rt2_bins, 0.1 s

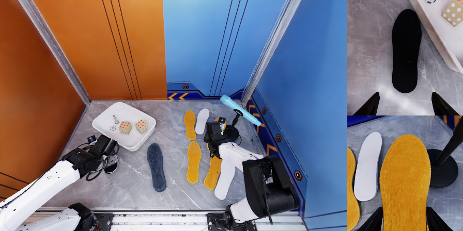R 394 -294 82, 68 -28 -67, -40 -92 -2, 57. L 236 265 118, 44 26 -86, 51 -86 0, 76. Camera -61 -64 788, 65 0 -76, 0 -100 -1

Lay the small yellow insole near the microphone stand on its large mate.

0 116 130 130 127 128 127 209 128 128 128 128 128 128 43
